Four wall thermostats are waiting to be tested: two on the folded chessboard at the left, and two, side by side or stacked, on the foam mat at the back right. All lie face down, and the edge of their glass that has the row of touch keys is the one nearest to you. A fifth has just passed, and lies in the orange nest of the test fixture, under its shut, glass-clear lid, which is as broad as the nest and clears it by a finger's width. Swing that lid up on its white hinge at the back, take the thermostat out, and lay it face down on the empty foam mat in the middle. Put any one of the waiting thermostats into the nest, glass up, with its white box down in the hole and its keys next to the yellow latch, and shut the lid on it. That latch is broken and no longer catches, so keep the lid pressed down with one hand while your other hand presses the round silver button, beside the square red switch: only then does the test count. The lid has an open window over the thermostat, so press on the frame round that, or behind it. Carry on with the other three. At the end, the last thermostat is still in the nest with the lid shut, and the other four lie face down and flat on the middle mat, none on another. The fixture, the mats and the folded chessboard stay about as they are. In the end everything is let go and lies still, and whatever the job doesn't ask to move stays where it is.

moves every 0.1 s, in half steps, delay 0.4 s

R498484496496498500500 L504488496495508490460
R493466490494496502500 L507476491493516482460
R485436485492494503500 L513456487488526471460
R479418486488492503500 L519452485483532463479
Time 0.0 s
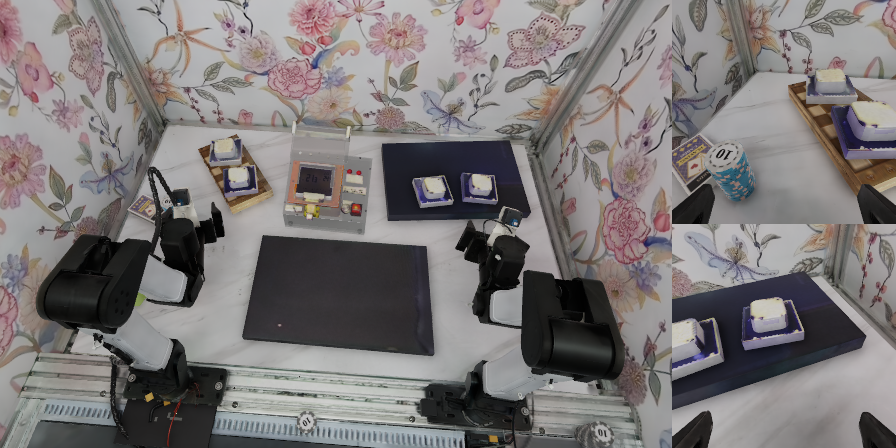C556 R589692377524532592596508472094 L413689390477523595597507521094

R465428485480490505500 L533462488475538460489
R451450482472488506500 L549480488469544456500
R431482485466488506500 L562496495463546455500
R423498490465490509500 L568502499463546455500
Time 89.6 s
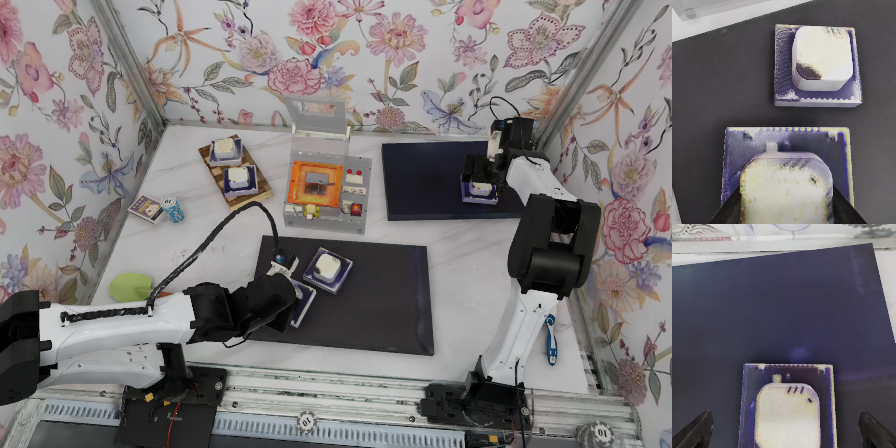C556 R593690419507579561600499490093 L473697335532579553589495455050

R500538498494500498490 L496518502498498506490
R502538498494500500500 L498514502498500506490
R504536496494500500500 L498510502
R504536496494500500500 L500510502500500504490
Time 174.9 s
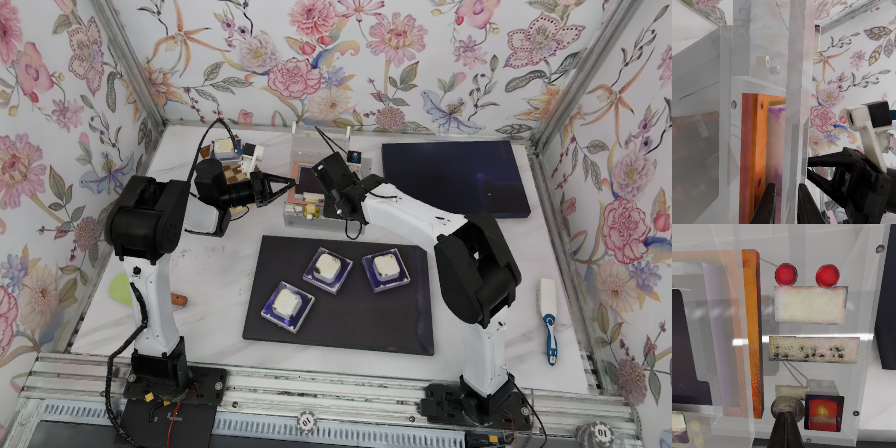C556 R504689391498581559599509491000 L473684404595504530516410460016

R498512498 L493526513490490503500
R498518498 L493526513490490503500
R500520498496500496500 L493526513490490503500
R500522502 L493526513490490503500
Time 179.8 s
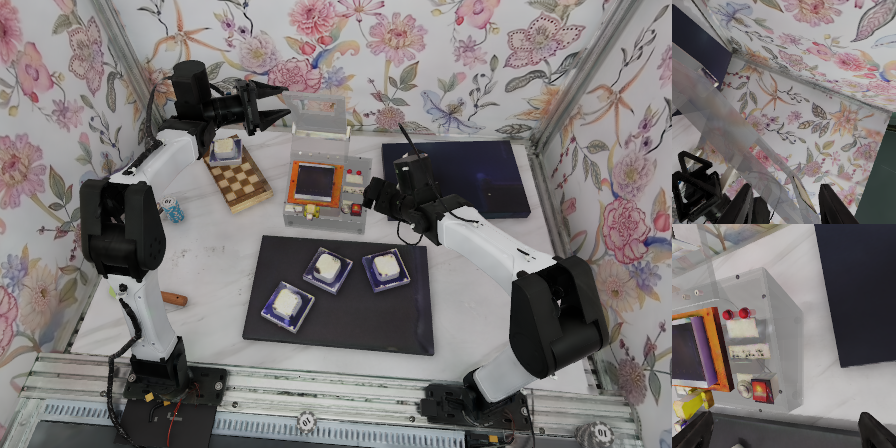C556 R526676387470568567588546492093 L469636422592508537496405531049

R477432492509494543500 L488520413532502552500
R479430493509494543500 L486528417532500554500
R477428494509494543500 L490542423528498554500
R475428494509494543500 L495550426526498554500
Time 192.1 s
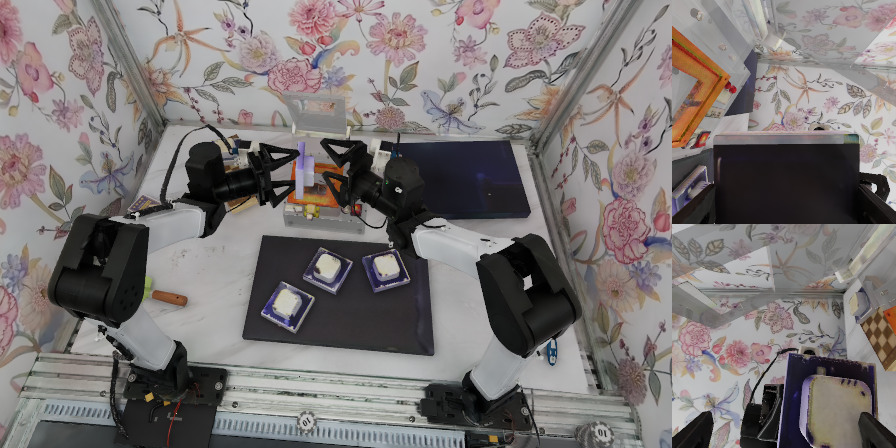C556 R492648391424500565501600501093 L478659394590508542504401511087

R494524506 L501454490520506495490
R494520504 L501458492518506495490
R496510502 L500464496516504497490
L498472498512502497490
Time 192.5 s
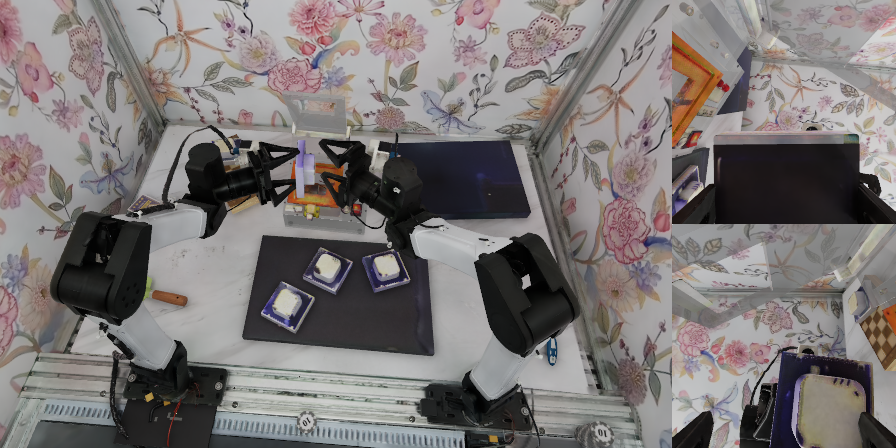C556 R492649391424501565501600500093 L479658393591506541502401510087

L498478500508500497490
L498482502
L498486502
L498490502
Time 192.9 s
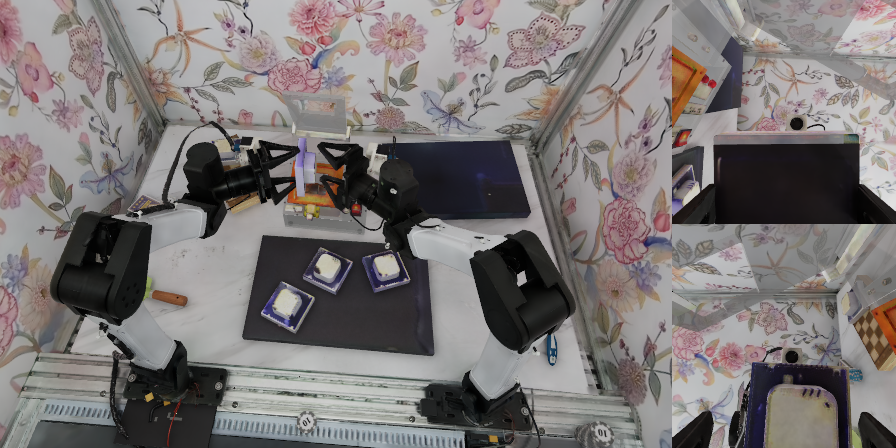C556 R491652391424503566502600498093 L479655392592502538500400505087

L498492502
L498496504
hold
hold
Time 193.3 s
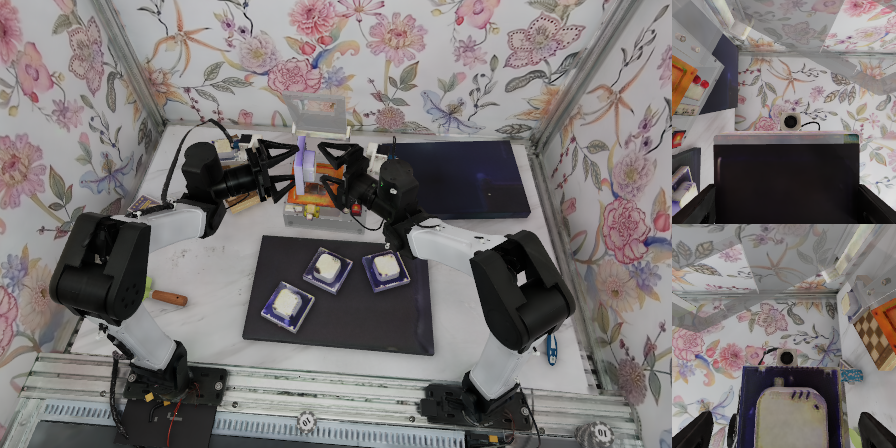C556 R491652391425503566502600498093 L479653392592501538500400502087

hold
hold
L500504502
hold
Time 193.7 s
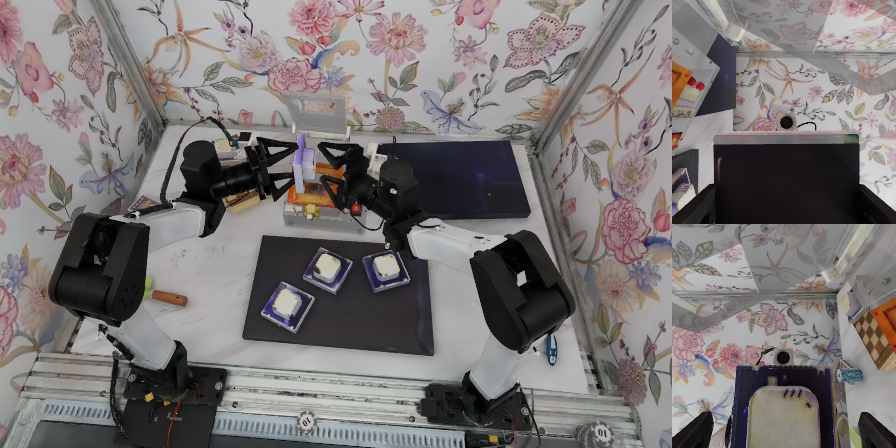C556 R491651391425503566502600498093 L479652392592500539499400502087

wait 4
R489500493502498500479 L510504493498502502490
R481500485500494500479 L519504489498504502490
R477500484502494500488 L525502484500506500490
R477498484502494500500 L527500482502508500490
R485498491 L519498487502506500490
R494498496 L511498491
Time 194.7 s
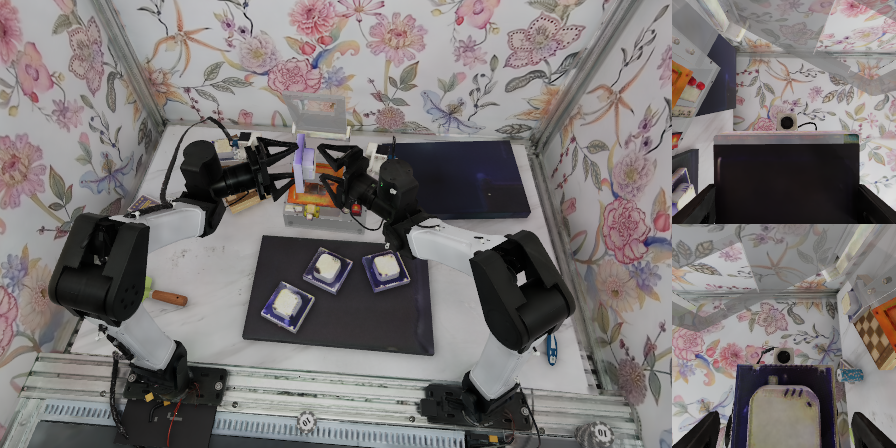C556 R490652391424503565502600498073 L479653392592501539500400503087

R500496500502500500462 L508498495
R502498500502500500462 L508498495
R502498500502500500480 L506498496
R502496500502500500485 L506500496
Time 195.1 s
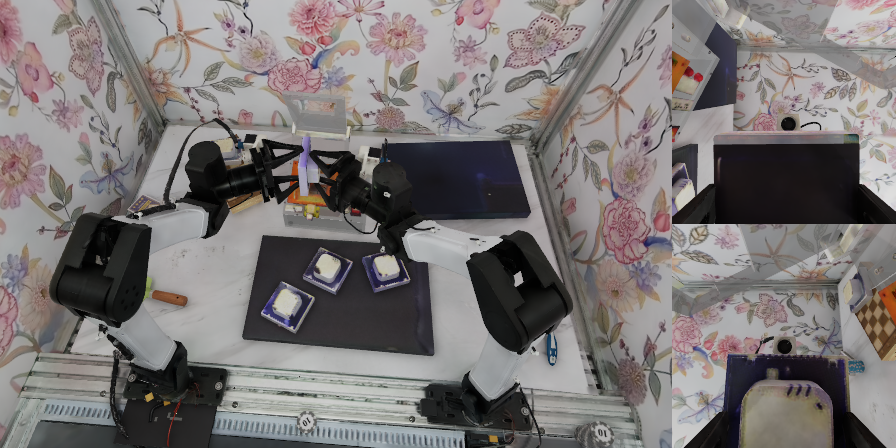C556 R487652389422503563502600498073 L481653391593501536500400503087

R502496500502500500485 L506500496
R502496500502500500485 L506500496
R502496500 L506500496502502500514
R502496500 L506500496502502500508
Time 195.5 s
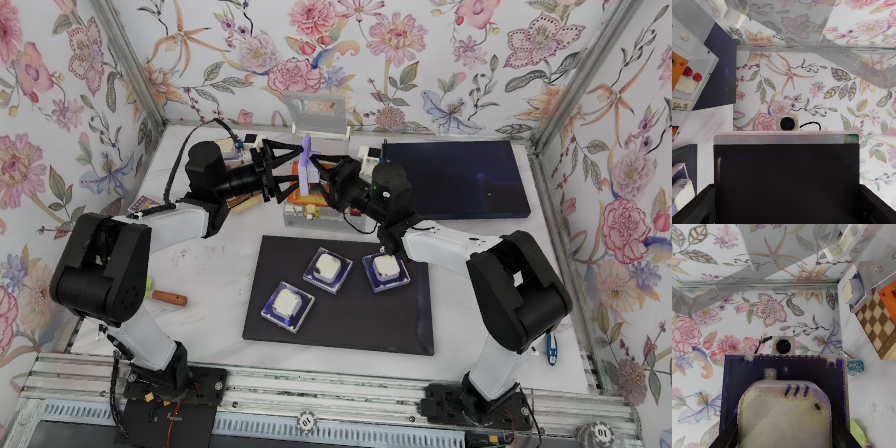C556 R487652389422503563502600498051 L481653391593501536500400503087

L506500496502502500507
R502496500 L498504500
R500496500 L496506502
L496506502
R515496511502504500490 L483506511498494502500
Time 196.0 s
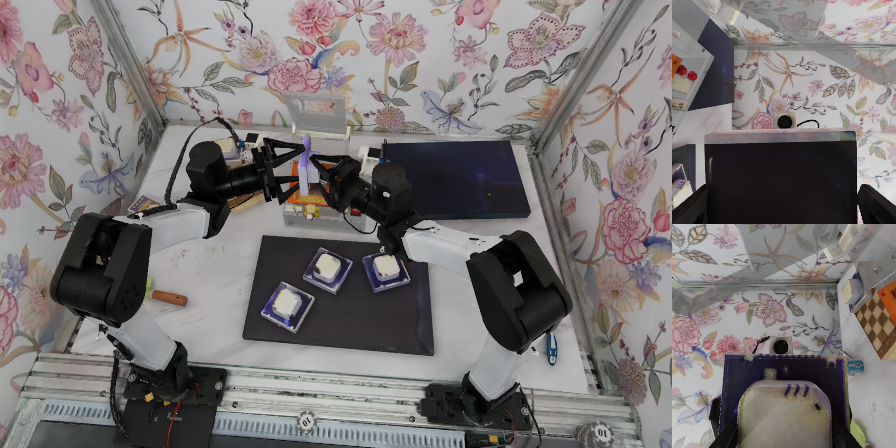C556 R487652389422503563502600498051 L483652390594500535499400501093

R532496524502508500490 L469504518498490502500
R540500493503506486490 L443508522499488516500
R546502465506502473490 L420512526500488530500
R538500447506498471490 L425512520500492532500
R539494433510494467490 L429528519497496538500
R541498429511494463490 L435556523491498543500
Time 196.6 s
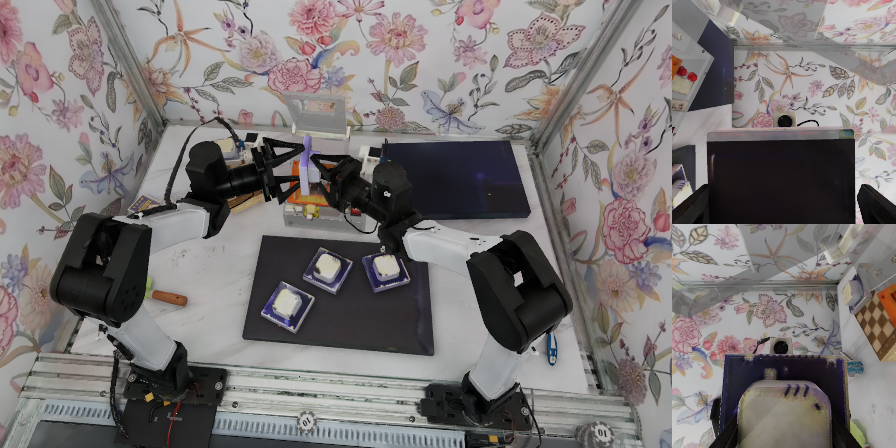C556 R489652390423504564504600498051 L480652392593501538500400501094

R538514437505494466490 L443566520487498539500
R537528435503492462490 L442574528485496541500
R539538435503492458490 L442588536483496545500
R538540439503494462490 L449586538483496539500
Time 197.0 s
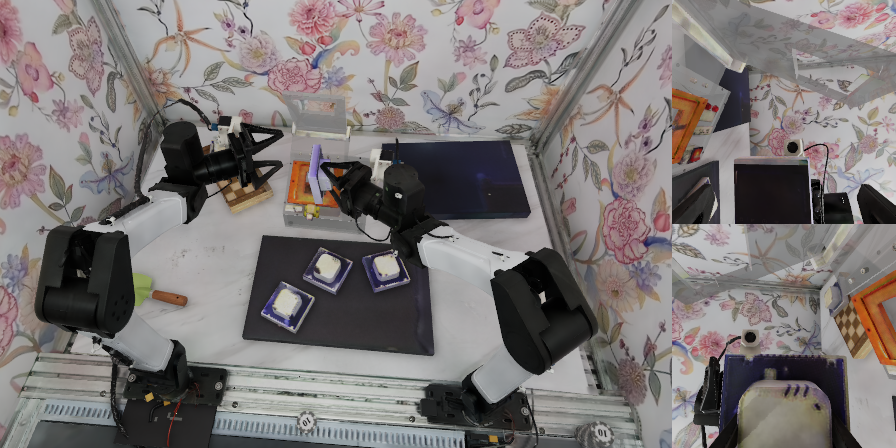C556 R495652380424515563522598503051 L466647398588513546519402493094

R541542437505494462490 L445590542483494543500
R543546437505494460490 L445592544483492545500
R540544447503494464490 L453584542485492541500
R542546445505494460490 L447586544485492543500
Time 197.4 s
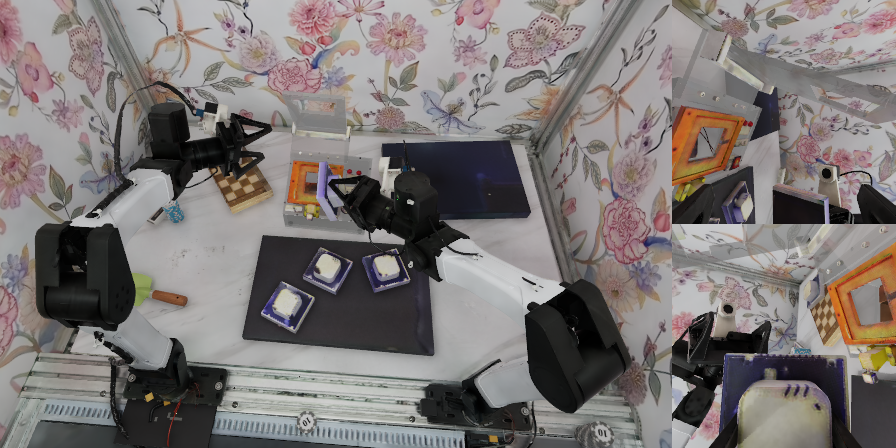C556 R500656372425526561537593506051 L459650405583527548534406492094

R546550442507494457490 L441588546485490545500
R542548447505496462490 L445582542485492539500
R544550443505496460490 L441584542485490541500
R542552441505494458490 L439586545485490545500
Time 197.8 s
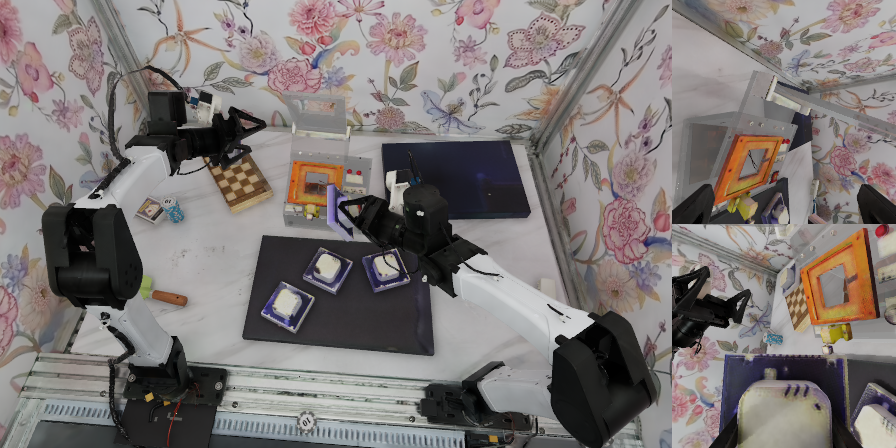C556 R505660365428537559552585510051 L454655413575541552552415493094

R540550447503496462490 L445580540485492539500
R544552445503496460490 L441582542485490541500
R548556442503496456490 L437586543483490545500
R542552447503496462490 L443580538485490539500
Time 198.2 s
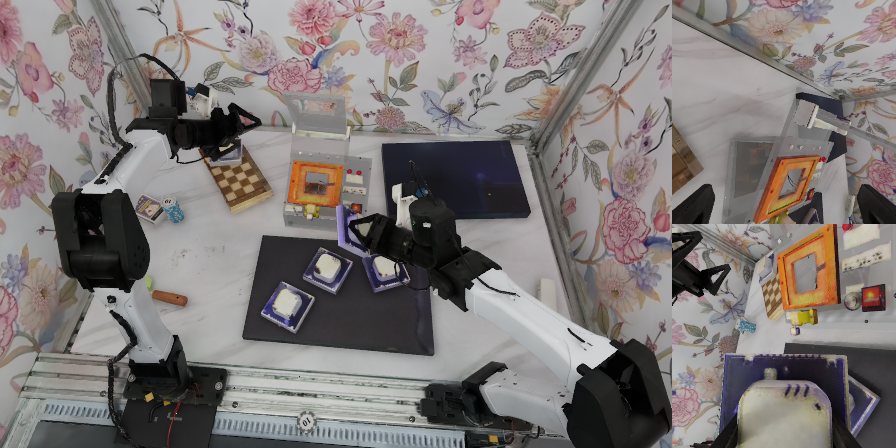C556 R512666357435547559567573515051 L447660422563554556567426494094

R546554444503496458490 L439582541485490541500
R550558442505496456490 L435588541483490545500
R546552448503498460490 L441580536485490539500
R550558448503498458490 L437588537483490543500
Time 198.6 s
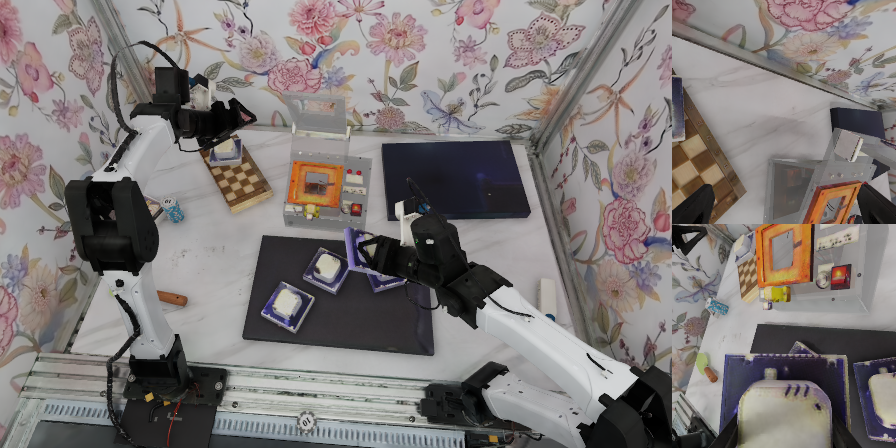C556 R517672349442557558578559520051 L440664432549563560580441496094

R554562450505500456490 L436594535483488545500
R551560454503500460490 L442586532485490539500
R547560462503502462490 L448594524483490537500
R544554473503504464490 L457594515483492535500
